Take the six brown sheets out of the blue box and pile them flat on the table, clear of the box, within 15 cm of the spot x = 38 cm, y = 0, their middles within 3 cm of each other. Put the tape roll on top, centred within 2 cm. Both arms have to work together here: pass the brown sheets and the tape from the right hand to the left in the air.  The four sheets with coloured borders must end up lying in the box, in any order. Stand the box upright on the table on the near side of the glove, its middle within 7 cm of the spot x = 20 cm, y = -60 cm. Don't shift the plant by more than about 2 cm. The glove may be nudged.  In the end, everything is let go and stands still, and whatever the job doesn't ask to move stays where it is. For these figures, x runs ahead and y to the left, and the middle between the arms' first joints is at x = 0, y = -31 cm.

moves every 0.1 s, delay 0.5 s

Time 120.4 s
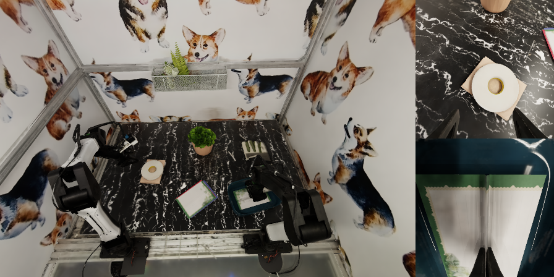C551 R555716331503600501527500404002 L407688372560575527551490415063

R501499498500500499540
R501499497499500499540
R501487494498501499540
R502475492497501499534
R495450495498501499526
R489431501500501499509
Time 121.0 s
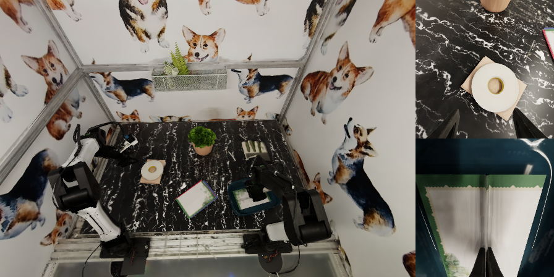C551 R555716331502600501527500404009 L407688372560575527551490415063

R461445502500497499500
R438468497499493499500
R422492491496490498500
R421501494496492497500
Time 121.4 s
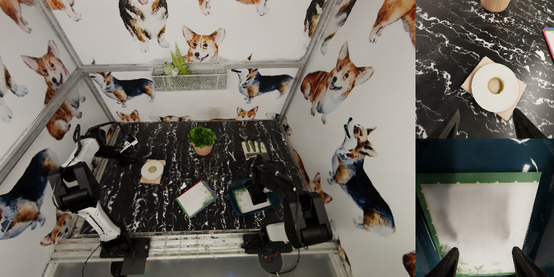C551 R555713330503600500527499404069 L407688372560575527551490415063

R420502501499493498500
R419502504500493499500
R417505506501492499500
R415508507502491500500
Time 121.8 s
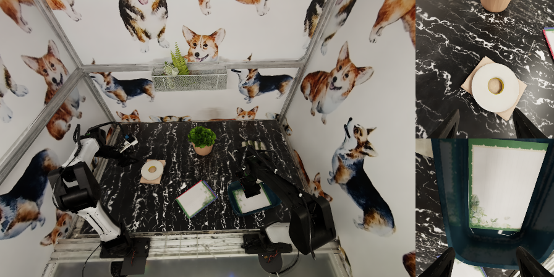C551 R540697333500600505537504407074 L407688372560575527551490415063

R427517507503492500500
R441526506503494501500
R467533506502497500500
R483537507
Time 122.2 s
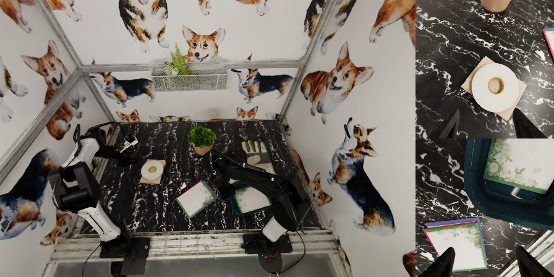C551 R515698331502600501550500414074 L407688372560575527551490415063

R492534507
R497534504
R498532504
R498531504
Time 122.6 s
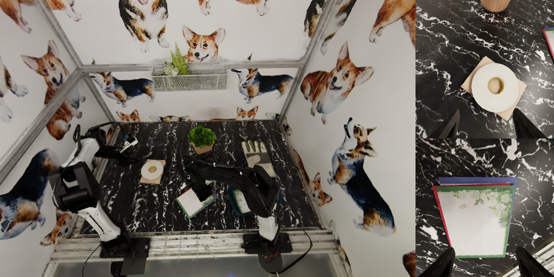C551 R489704331501600501561500421074 L407688372560575527551490415063

R499529504502501498500
R500527503
R501521503
R502520502501501497500
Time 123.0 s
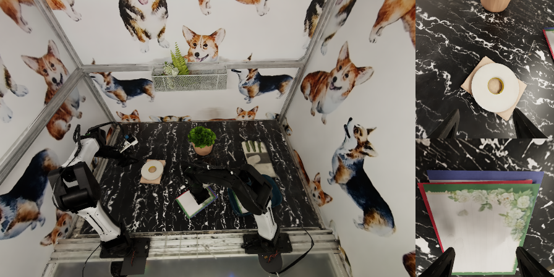C551 R487714332500600501562501421074 L407688372560575527551490415063

R502520502501501497500
R502520502501501497500
R502520502501501497500
R502520502501501497500
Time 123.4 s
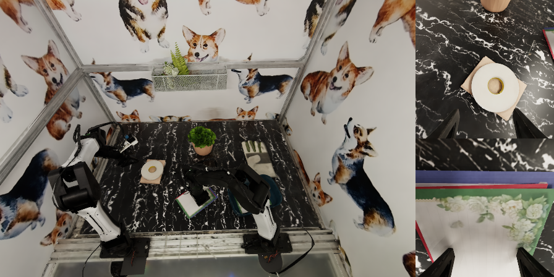C551 R487719332500600502562501421074 L407688372560575527551490415063

R502520501501501497500
R502519502501501497500
R502519501500501496460
R502517501500501496460
R503518501500501496460
R503518501500501496465
R504518500500501496474
R507518499499501495500
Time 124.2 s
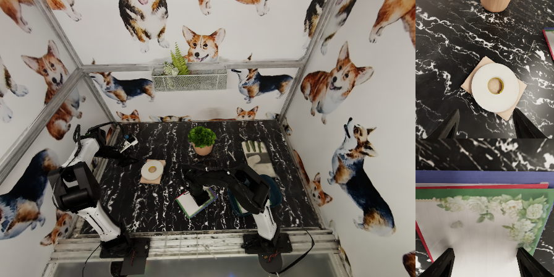C551 R487719332500600502562502421065 L407688372560575527551490415063

R509506497498501493500
R511494495498500492500
R513468496498501493500
R514443497499501494499
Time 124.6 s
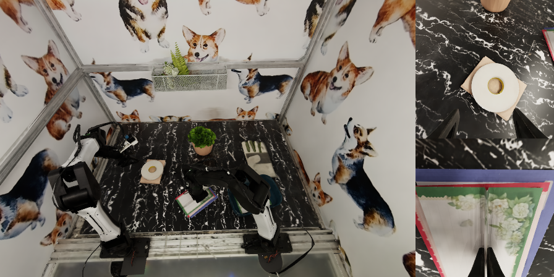C551 R486718332499600503561503421003 L407688372560575527551490415063

R532433500501505497499
R553433501502508499498
R579453498501511498499
R592474498499513496498
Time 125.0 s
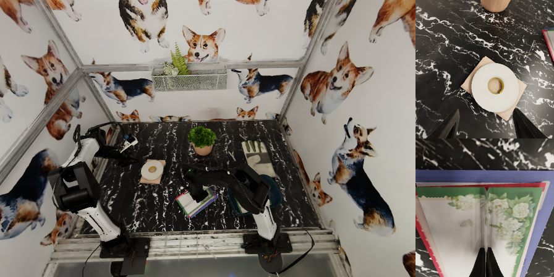C551 R487718332500600501561501421002 L407688372560575527551490415063

R595490494497512494498
R590494494498510495499
R587495496499509497498
R586495497500508498498
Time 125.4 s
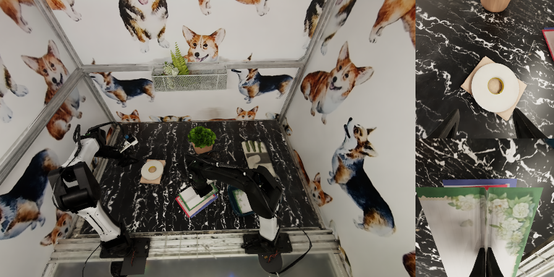C551 R494699332498600504558504418002 L407688372560575527551490415063

R580505499500508499498
R572514499500507499498
R545530500500503499498
R521540504502499500498
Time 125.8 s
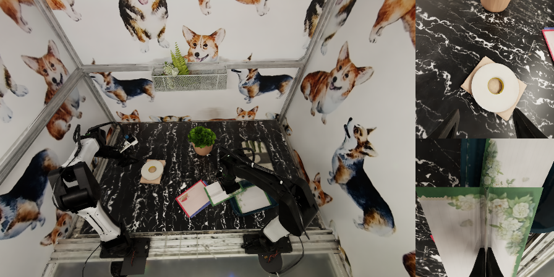C551 R525694332501600503542502409002 L407688372560575527551490415063

R504543507503496500499
R500542510504497500498
R499534510503498500498
R499527508
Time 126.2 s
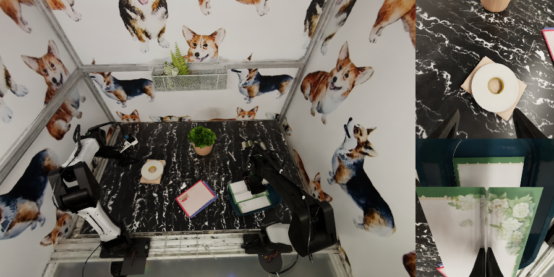C551 R552697331502600501525501403002 L407688372560575527551490415063

R500515508
R500507507
R500503506
R500502504
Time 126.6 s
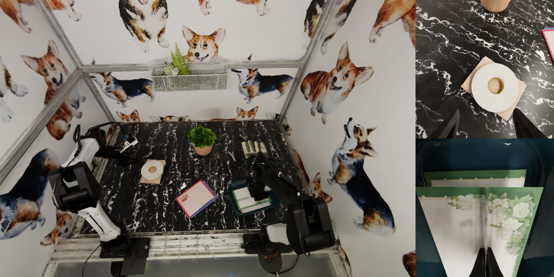C551 R555710329503600500526499403002 L407688372560575527551490415063

R501502502
R501502501
hold
hold
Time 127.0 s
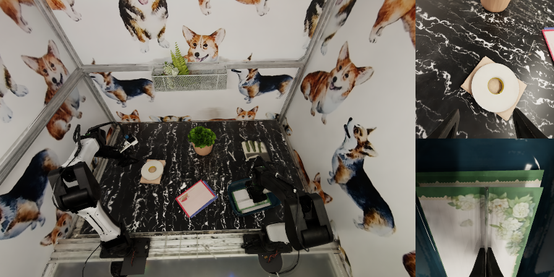C551 R555715330502600502526501403002 L407688372560575527551490415063

hold
hold
hold
R501500499498500499540
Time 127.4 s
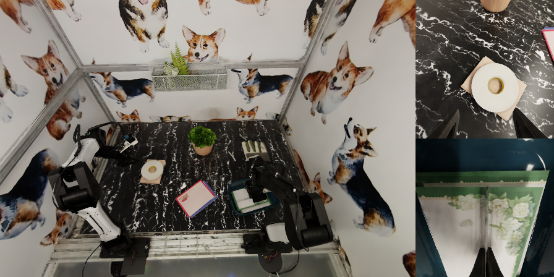C551 R555715331502600502526502404002 L407688372560575527551490415063

R501499497498500499540
R502486495497500499540
R502473495497501499534
R494449498499501499526
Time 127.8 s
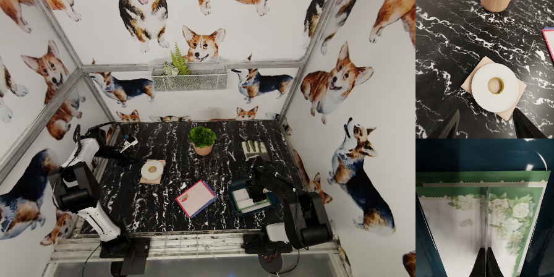C551 R555716331502600502527501404002 L407688372560575527551490415063

R486431501501500500510
R458444501501497500500
R435467497500494500500
R421491491497491499500
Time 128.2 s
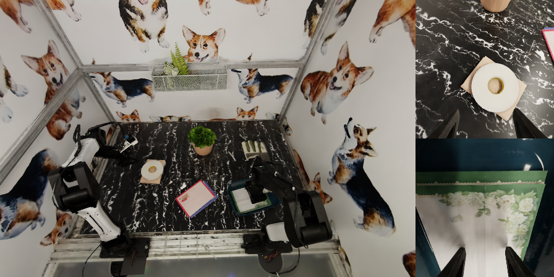C551 R555715330503600499527499404056 L407688372560575527551490415063

R419500494497492499500
R419500500499493499500
R417500504501493500500
R416502505502493501500
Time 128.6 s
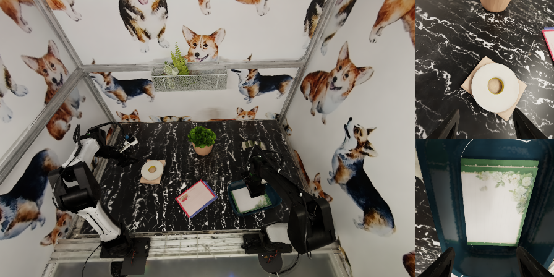C551 R546698334502600505533504406074 L407688372560575527551490415063

R415504506502492502500
R429514506502493502500
R443524505502495502500
R470532503
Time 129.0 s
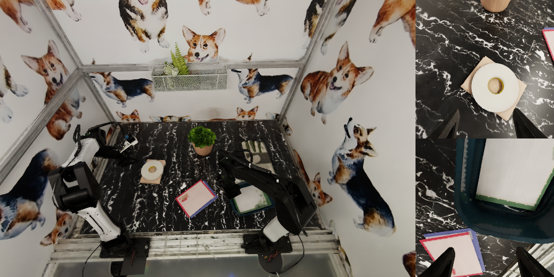C551 R518699331503600501550499413074 L407688372560575527551490415063

R484533503
R492530504502502502500
R496529502502502502500
R496528502
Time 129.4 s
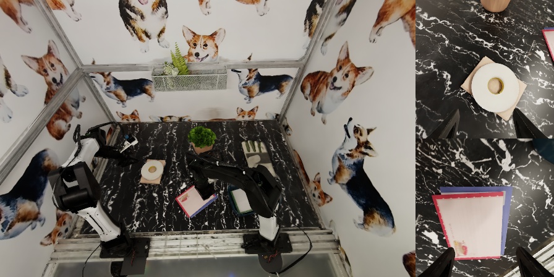C551 R492703333502600502561500421074 L407688372560575527551490415063

R496526502
R496524502501502500500
R498523501
R501522499
